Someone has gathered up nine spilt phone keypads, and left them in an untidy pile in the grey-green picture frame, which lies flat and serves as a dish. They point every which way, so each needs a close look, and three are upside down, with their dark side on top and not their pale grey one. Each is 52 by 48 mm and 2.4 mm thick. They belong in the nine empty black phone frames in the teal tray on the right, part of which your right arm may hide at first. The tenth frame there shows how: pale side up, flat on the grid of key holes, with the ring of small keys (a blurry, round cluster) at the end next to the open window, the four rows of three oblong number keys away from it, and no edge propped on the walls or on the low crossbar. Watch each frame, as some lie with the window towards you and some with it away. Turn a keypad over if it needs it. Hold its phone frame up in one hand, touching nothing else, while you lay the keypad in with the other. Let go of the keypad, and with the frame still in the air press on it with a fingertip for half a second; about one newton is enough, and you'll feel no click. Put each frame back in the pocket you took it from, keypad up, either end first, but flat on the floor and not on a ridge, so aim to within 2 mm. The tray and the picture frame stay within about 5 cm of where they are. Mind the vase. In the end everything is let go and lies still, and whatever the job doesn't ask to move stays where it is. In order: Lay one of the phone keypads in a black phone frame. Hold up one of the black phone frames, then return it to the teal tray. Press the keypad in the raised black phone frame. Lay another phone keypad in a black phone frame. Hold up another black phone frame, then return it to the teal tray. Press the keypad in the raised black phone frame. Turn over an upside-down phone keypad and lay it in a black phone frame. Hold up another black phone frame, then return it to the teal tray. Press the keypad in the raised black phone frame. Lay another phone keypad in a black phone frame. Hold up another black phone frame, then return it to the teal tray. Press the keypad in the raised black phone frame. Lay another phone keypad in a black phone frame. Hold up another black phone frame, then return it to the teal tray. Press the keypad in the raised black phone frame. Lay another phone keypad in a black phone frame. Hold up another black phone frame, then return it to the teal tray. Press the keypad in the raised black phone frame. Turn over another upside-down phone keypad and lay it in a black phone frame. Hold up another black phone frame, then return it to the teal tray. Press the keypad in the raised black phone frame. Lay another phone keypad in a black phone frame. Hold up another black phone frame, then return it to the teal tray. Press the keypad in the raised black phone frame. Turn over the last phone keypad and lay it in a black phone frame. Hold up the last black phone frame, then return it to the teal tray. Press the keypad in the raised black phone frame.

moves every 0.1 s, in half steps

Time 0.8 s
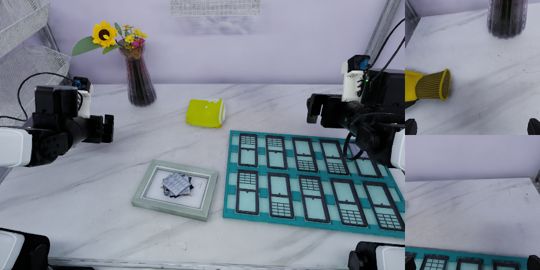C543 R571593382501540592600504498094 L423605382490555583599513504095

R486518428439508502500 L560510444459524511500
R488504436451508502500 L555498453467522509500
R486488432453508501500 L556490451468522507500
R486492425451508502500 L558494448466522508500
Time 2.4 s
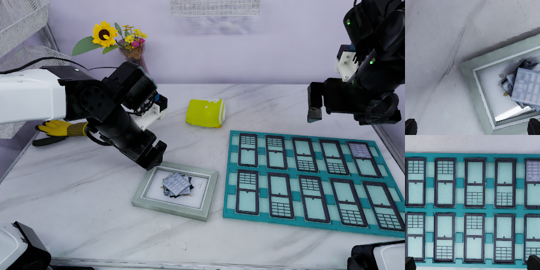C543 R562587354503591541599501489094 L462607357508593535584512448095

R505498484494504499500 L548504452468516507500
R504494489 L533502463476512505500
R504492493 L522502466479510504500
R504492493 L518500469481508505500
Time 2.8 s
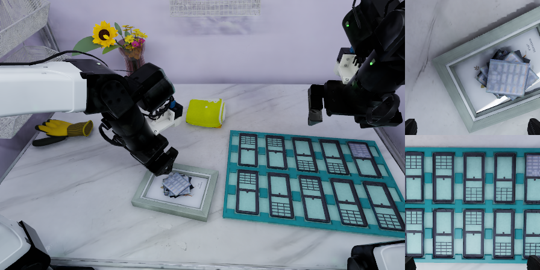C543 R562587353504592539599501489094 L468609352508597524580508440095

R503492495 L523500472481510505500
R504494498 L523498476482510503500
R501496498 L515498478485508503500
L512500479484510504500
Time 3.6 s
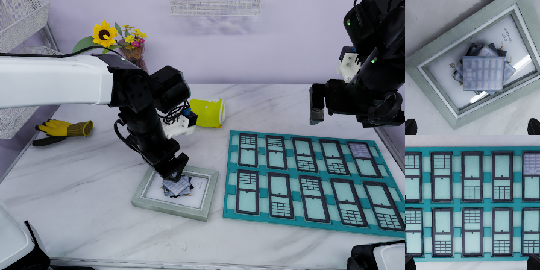C543 R563587352505592539599500488094 L474611349507599510574502433095

L502494485492508502500
L500494488495506501500
L499494490495504501500
L501494491
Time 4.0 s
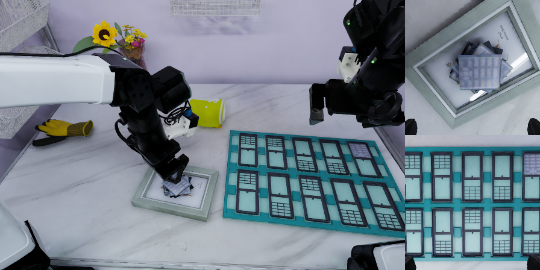C543 R563587352505592539599500488094 L474611348507599508573500432095

L500492493
L499494495
L499496495
L498500496
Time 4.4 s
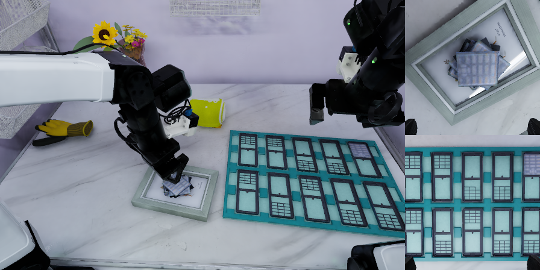C543 R563587352505592539599500488094 L474610347506600506572500431095

hold
hold
hold
hold
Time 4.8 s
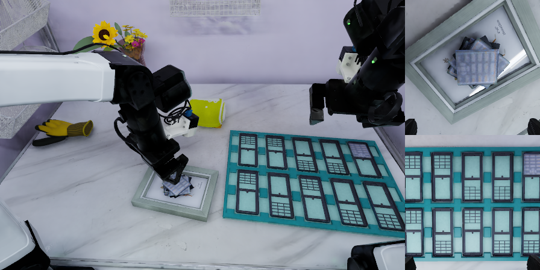C543 R563587352505592539599500488094 L474611347506600505572500431095

R500518493503500499476 L503502502502512501467
R499536486505500499476 L505502503502522501467
R497564473507500500487 L507504504501532503482
R498584467505502499500 L507506504501538503500
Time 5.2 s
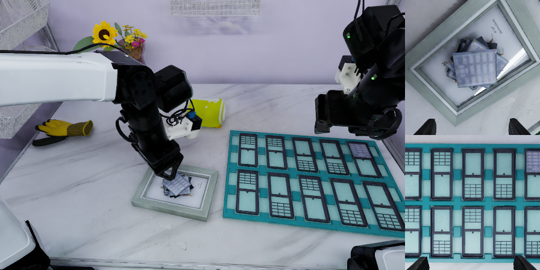C543 R562592349504591542599500489071 L475611348505600505565500424062

R499570478 L505504503501532503500
R498568483507502500500 L503504502501532503500
R497572485510502499500 L504504505501530503500
R496588475508502498500 L504506505501532503500
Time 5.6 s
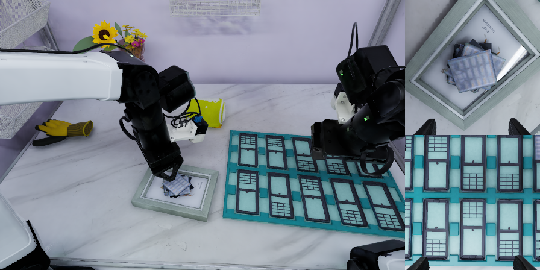C543 R561603343505589545599500490071 L476612348505600504552501415062

R498570480507504500500 L502506504501526503500
R499568486507504500500 L503506502499528502500
R500574484510506499500 L505504503500530500500
R499588474508504498500 L506506506500532500500
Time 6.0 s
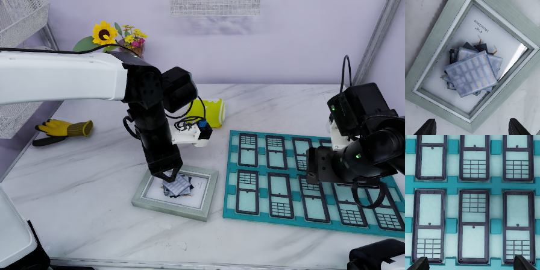C543 R560614339505588548599500490071 L477613348504600504539502408062

R500572479505504499500 L502506504500526500500
R503568483508506498500 L506506506501532503500
R503566488510506499500 L509508505501536503500
R503568483506504497500 L506506506501534503500
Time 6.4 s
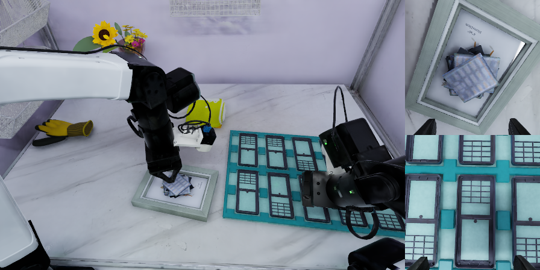C543 R560624335504585552600501490071 L478614349503600503524502403062

R504558489507506500500 L504510505501538503500
R503550495508506498500 L504510505501542503500
R505540496507506500500 L504508505499534502500
R505526499504506498500 L504508505499538502500
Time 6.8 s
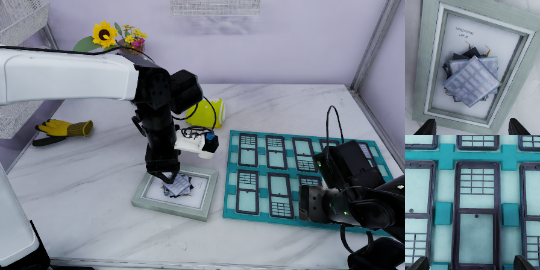C543 R559630333505584554599501490071 L479615349502600503506503400062

R508514502503506499500 L507510504501544503500
R506512501 L507512504501552503500
R508516498 L507514504500554504500
R507516495 L507516504500556504500
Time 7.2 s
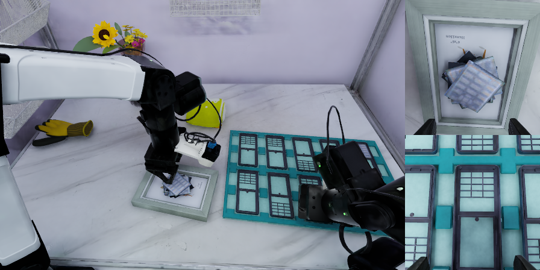C543 R559630334505583556599501489071 L480617350501600502483502402062

R507514495 L507514504501558503500
R504508498 L505516503501558503500
R503504499 L505516503501558503500
L505514503501556503500
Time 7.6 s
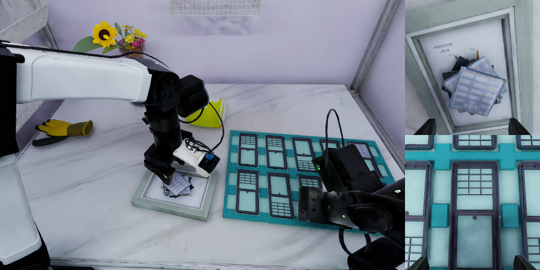C543 R560631334506583555599501489071 L481619350500600502457501410062

L504514500501552503500
L502510501501548503500
L502508501502544504500
L499506502502532504500
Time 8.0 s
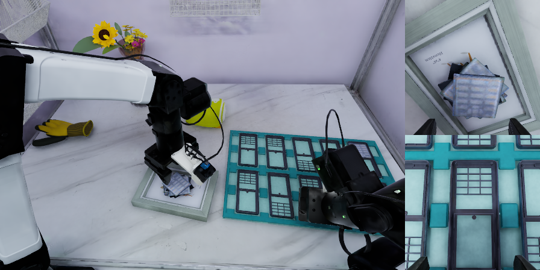C543 R560632334506583555599501488071 L481620349499600502438501422062

L500504500501520503500
L499504502501510503500
L497504501
L496504500
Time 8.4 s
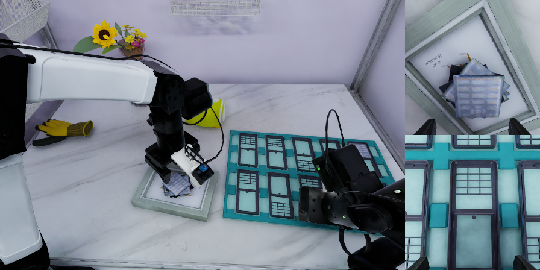C543 R560632334506583555599501488071 L482621349499600502433501426062

L497504498
L497504498
L497504498
L497504498
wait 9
R501510498 L502516492
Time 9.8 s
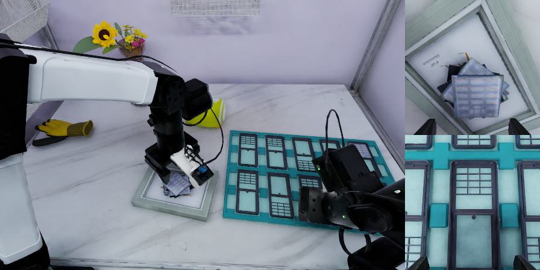C543 R560632334506583555599501488071 L481621349498600503432500426062

R502518497 L505528487
R501518498 L509528489
R499510502 L511526493
R496504507502500501500 L514520499504496498500
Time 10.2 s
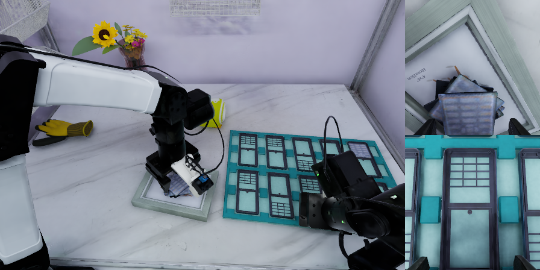C543 R561635332507584554599500488071 L481626346496600501431498427062

R496502507 L513516498504494498500
R497504505 L512516500
R498504503 L510514499
R499506502 L508508502
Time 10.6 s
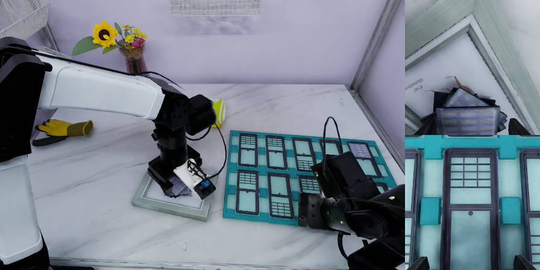C543 R561636333507584554599500488071 L482628345496600502432499426062

R498504503 L505504503
R499508502 L505500503
R499508502 L505500503
R499510502 L503500502
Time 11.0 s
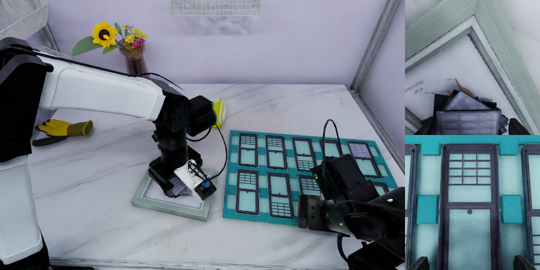C543 R561637332507584554599500488071 L482628346497600502433499426062

R499508502 L503500502
R497504505 L503500502
R497500505
R497498505
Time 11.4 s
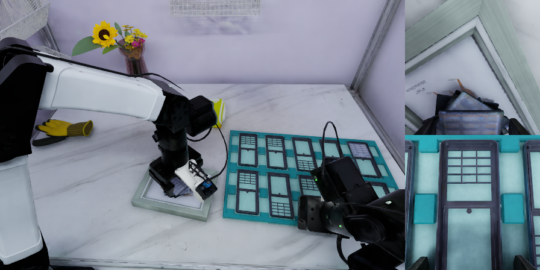C543 R561638332507584554599500488071 L483629346497600503433500426062

R498498503
hold
hold
hold
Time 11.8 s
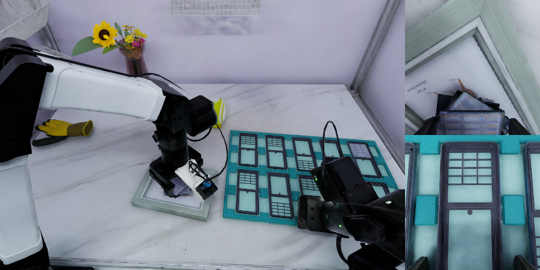C543 R561638333507584554599500488071 L483629346497600503433500425062

hold
hold
L500500500500500500481
L500498500500500500481
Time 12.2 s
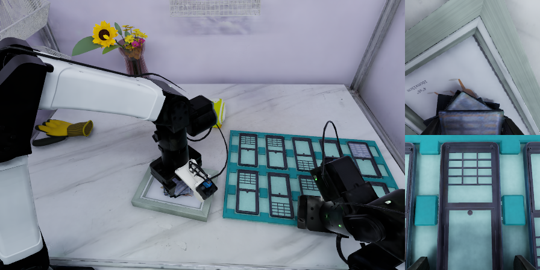C543 R561638333507584554599500488071 L483629346497600503433500425050

L500498500500500500490
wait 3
L500496500500500500507
L500492500
L500484500
L500478500
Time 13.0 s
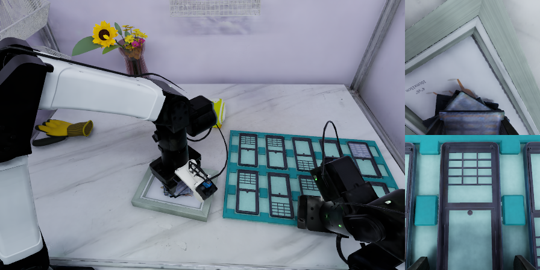C543 R561638333507584554599500488071 L482628346497600502433499425047

L499468502500488500500
L502462504501476498500
L500454504502464497500
L494448506502456497500
